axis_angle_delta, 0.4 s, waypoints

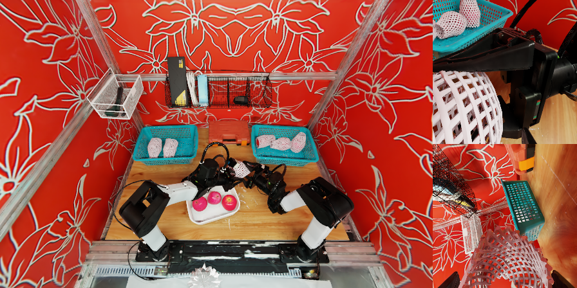R 343 -68 127, 72 69 -7, -25 17 -95, 77. L 286 -43 138, 27 -90 -34, -91 -35 20, 36. Camera -126 57 875, 64 1 -77, 1 -100 -1

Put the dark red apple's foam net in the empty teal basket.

right position: 0.0 0.0 0.1; rotation: 0.26 0.40 0.88 0.4; gripper: 7.2
left position: 0.6 -0.4 0.8; rotation: -0.61 -0.74 0.27 1.8; gripper: 2.2
